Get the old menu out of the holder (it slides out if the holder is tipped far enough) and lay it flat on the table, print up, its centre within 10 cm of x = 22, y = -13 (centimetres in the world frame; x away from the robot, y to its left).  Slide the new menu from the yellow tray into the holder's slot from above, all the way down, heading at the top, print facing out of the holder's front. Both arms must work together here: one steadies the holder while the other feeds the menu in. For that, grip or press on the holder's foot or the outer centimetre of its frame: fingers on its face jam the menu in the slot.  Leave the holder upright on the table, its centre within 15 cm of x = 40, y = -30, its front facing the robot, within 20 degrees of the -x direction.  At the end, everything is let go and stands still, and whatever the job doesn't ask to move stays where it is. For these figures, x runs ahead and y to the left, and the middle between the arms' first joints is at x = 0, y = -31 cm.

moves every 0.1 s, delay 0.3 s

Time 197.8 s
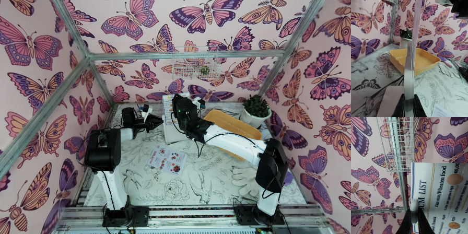C551 R503615376484507598503600493008 L486653369599502517517474405013

R501526494 L500504500
R501527493 L501504500
R501525493 L500504500
R500522493 L500504500
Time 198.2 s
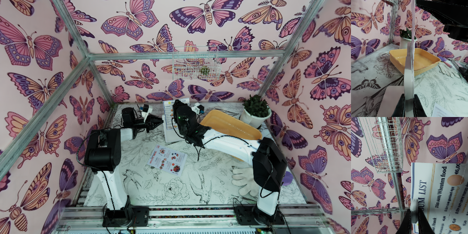C551 R503625375484507599503600493008 L486653369599502517517474405013

R499518493 L500504500
R499512494 L500504500
R499511494 L500504500
R498512494 L500504500
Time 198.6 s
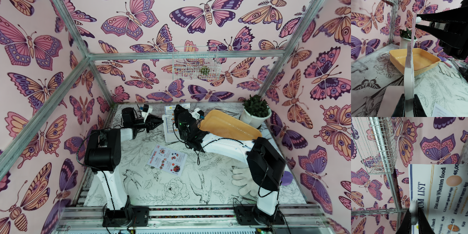C551 R504632374485507599502600493008 L486653369599502517517474405013

R498514494 L500504500
R498516494 L500504500
R498516493 L500504500
R498515493 L500504500
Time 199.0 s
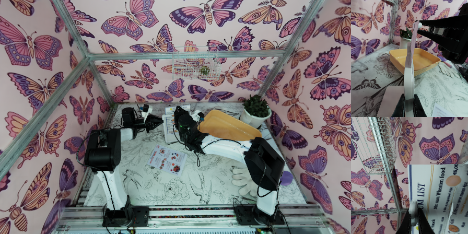C551 R505634374485505599501600495008 L486653369599502517517474405013

R498512494 L500504500
R498509495 L500504500
R498506495 L500504500
R498506495 L500504500
